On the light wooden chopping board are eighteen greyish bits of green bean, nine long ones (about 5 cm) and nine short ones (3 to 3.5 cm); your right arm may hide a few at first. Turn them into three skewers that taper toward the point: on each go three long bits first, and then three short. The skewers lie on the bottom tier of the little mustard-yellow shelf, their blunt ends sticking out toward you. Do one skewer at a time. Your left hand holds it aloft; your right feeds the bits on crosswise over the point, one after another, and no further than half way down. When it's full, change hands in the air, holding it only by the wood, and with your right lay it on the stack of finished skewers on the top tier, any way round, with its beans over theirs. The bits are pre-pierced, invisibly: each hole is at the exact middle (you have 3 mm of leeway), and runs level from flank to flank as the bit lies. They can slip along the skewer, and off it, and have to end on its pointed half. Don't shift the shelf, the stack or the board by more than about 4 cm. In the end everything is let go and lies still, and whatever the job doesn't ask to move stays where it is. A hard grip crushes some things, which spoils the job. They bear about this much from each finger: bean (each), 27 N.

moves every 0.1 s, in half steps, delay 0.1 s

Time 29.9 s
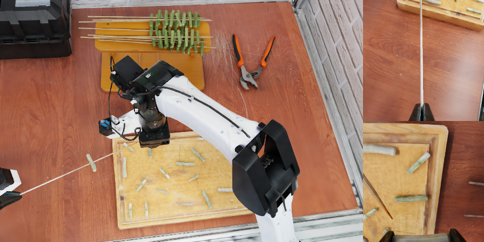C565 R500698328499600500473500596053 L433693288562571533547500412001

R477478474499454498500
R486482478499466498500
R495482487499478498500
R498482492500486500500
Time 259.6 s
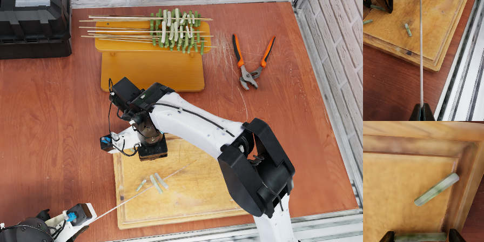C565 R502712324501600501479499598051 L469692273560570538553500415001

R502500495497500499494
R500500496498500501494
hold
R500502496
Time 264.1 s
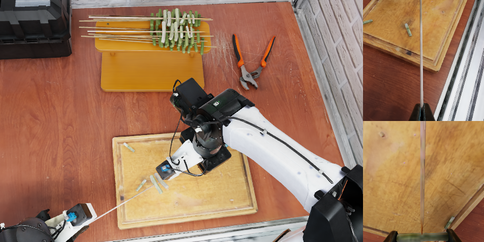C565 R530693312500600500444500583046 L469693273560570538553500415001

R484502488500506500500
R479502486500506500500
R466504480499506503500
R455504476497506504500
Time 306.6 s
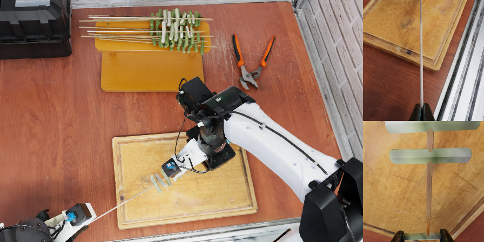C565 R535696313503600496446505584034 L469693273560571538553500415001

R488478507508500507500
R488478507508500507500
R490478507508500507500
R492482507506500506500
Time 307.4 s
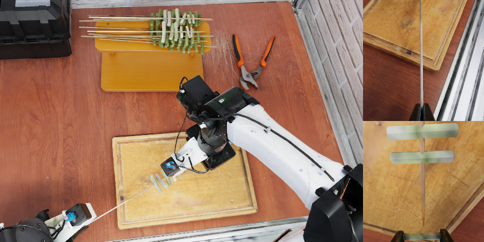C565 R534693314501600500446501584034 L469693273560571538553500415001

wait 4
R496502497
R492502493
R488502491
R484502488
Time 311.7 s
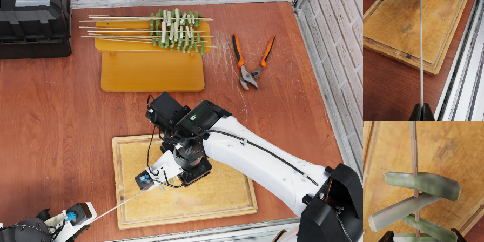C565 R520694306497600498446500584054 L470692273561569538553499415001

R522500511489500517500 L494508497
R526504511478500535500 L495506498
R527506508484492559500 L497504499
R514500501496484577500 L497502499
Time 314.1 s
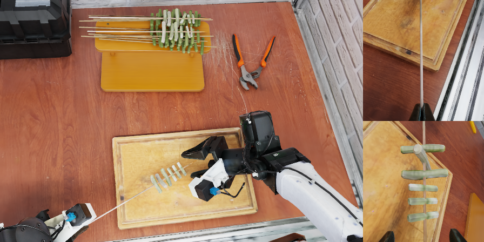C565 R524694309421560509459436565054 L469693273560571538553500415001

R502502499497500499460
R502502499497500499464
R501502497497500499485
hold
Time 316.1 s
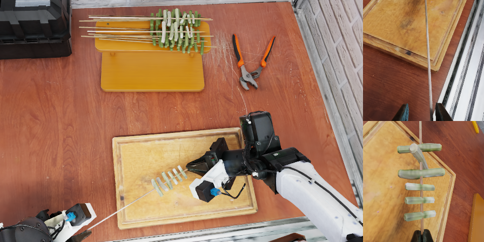C565 R524695308421561507458438566001 L468692272561570538553499415027

R512490551503506501500 L451470468
R522484586503510501500 L452470469
R530478605503512501500 L451482477497496506500
R525458616501516502500 L458496486496494509500
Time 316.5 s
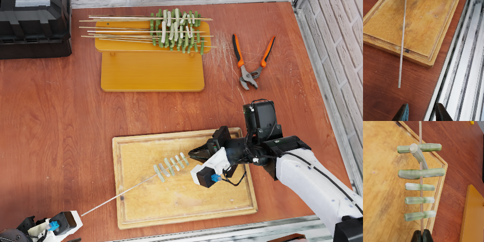C565 R527693321422561514462437567001 L464686268563568537551499414028

R518442617499518503500 L467500490498494508500
R508420612496520502500 L477498495498496505500
R505412605492524502500 L485496497
R502410599487528500500 L488494500
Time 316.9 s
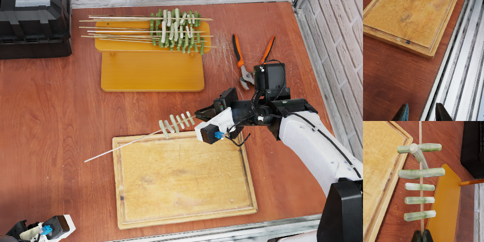C565 R528680343423559524469432566001 L461687267561570537551500414028

R502412597484532500500 L491492500
R504418600482534501500 L491492500
R505422602481534499500 L494492501
R509446613481536499500 L496496500
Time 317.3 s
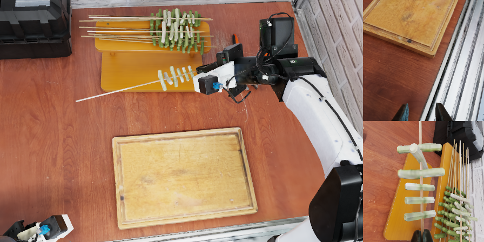C565 R527662361426557535479431569001 L460686267561570537552500415028

R511468624483538498500
R514504618481536499500
R516526610483534498500
R517534586486528499500
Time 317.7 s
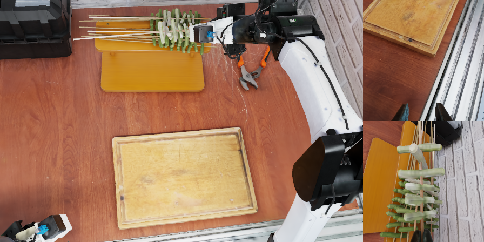C565 R527657382432559544490433574001 L460687267560571537553500415028

R519528572488524500500
R518518554491520500500
R517510543494516501500
R514508529496512500500
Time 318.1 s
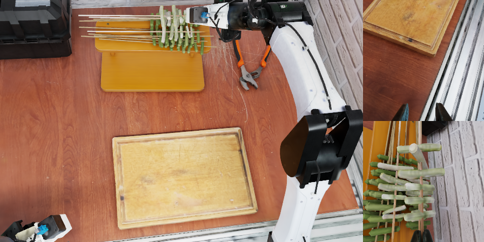C565 R528660392436560548496435576001 L460687267560571537553500415028

R511510521496510500500
R510510515496508500500
R510510510496508500500
R511510508496506500500
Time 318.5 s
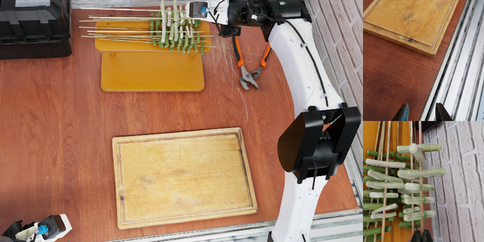C565 R528660394437560549497436576001 L460687267560571537553500415028

R510508506496506500500
R510508506496506500500
R508508507
R507506505
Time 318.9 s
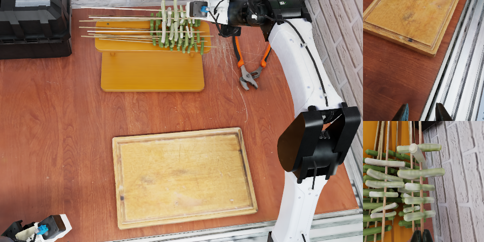C565 R529660394437561549498436577001 L460687267560571537553500415028

R505506504
R503504501
hold
hold
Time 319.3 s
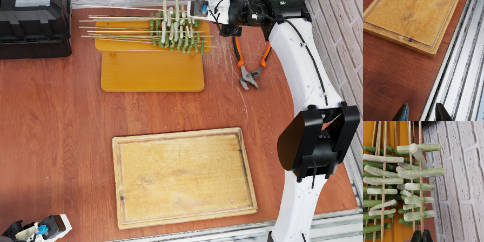C565 R529661394438561549500437578001 L460687267560571537553500415028

hold
R501508502502498499507
R502518504
R504532507
R504544511
R502542512
R500534512504494500500
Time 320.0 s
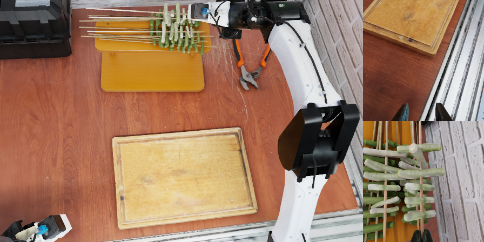C565 R530666395439562549500438579001 L460686267560571537553500415028

R498524508504494500500
R498518505504494500500
R496512502504494500500
R496512500503494501500
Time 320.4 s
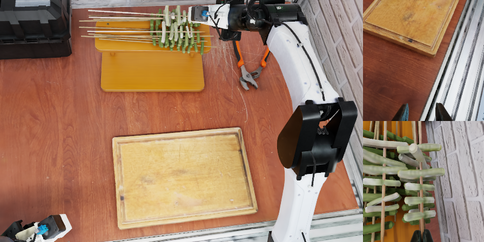C565 R531668396439562549500438578001 L460686267560570537553500415028

R495512498503494501500
R495510498503494501500
R495510498503494501500
R495508498503494501500
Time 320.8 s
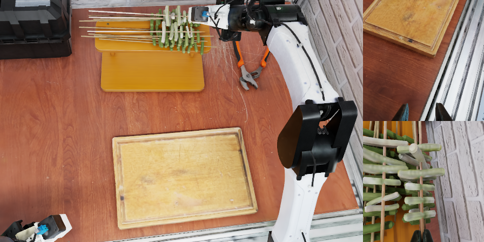C565 R531668396439562549500438578001 L460686267560570537553500415028

R495506498
R496502500
R496502500
hold
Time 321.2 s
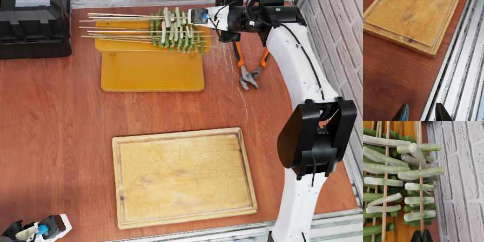C565 R530669396438561549498437577001 L460686267560570537553500415028

hold
R500502500498500501514
R500502500498500501514
R500500500500502500509
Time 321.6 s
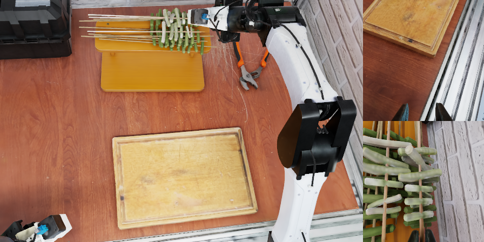C565 R530669396437561548498437577014 L460686267560570537553500415028

hold
hold
R502496499
R509484491
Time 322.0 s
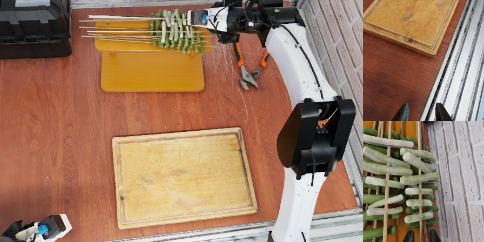C565 R530670396437561548498437578014 L460686267560570537553500415028

R516474482
R530448463
R542416448
R541392446
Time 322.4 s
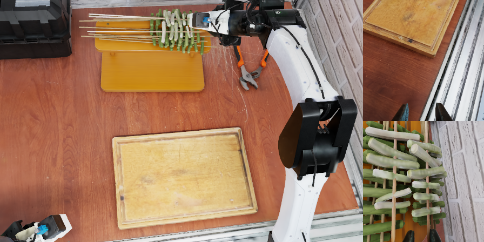C565 R534670394438563547499439579014 L460686267560570537553500415028

R533384452507496501500
R517408461503494501500
R510430467
R506454469
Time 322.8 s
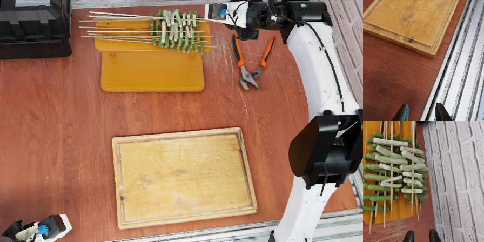C565 R539657390438561550500436577014 L460686267560570537553500415028

R504464473
R502470478
R500470484
R500472487
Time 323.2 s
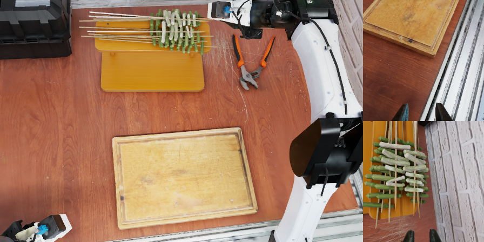C565 R539656389438562548499438579014 L460686267560570537553500415028

R500472488
R500472488
R500472488
R499474489
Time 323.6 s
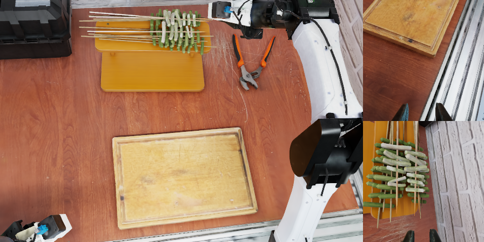C565 R539655388438562547498438579014 L460686267560570537553500415028

R500478491
R499482494
R500484496
R499490498
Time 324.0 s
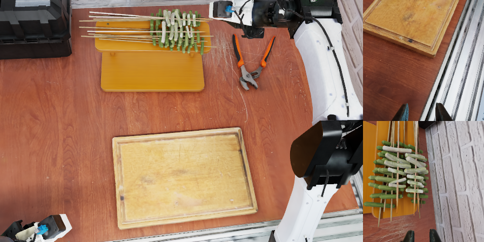C565 R539652387437561548498437578014 L460686267560570537553500415028

hold
hold
R501504502
R501504502
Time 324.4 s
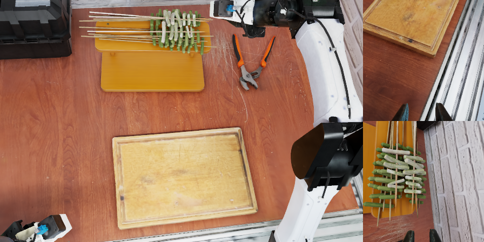C565 R539652387437561548498437578014 L460686267560570537553500415028

R499504503
R501504502
R499504503
hold
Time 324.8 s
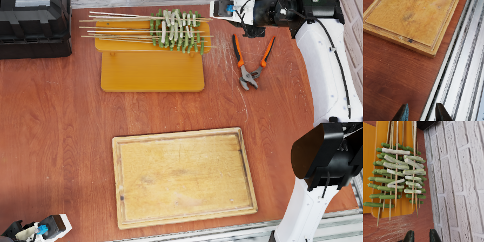C565 R539652387437561548498437578014 L460686267561570537553500415028

R501504502
hold
hold
hold
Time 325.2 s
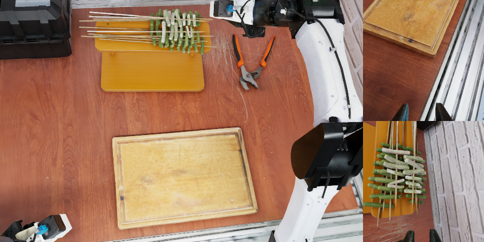C565 R539652387437561548498437578014 L460686267561570537553500415028

hold
hold
hold
hold
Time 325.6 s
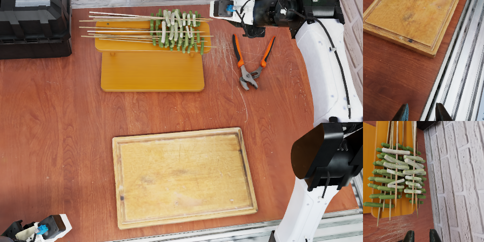C565 R539652387437561548498437578014 L460686267561570537553500415028

done
